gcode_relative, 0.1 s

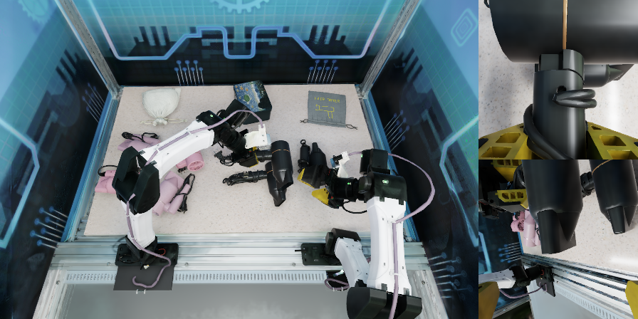R 150 -199 223, 33 74 -59, -15 -57 -80, 92. L 287 -50 159, -1 -58 -82, -100 -6 5, 33. Camera -172 -1 943, 50 0 -87, 0 -100 0

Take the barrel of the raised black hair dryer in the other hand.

T1 G91 G1 X0.0 Y0.0 Z0.0 A0.0 B0.0 C0.0 S93.2
T2 G91 G1 X-6.7 Y0.1 Z-2.0 A-0.3 B0.1 C-1.0 S0.0
